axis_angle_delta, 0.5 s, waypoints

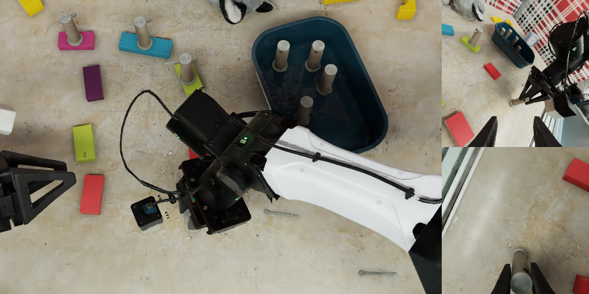R 196 45 66, -16 41 -90, 91 41 3, 20. L 224 208 167, 37 -87 -33, -59 -49 64, 37. Camera -2 0 853, 36 0 -93, 0 -100 0

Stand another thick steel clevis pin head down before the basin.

right position: -1.0 0.2 -0.5; rotation: 0.46 0.80 0.37 2.6; gripper: 0.0
left position: 0.0 0.0 0.0; rotation: -0.03 -0.77 -0.64 0.4; gripper: 3.8
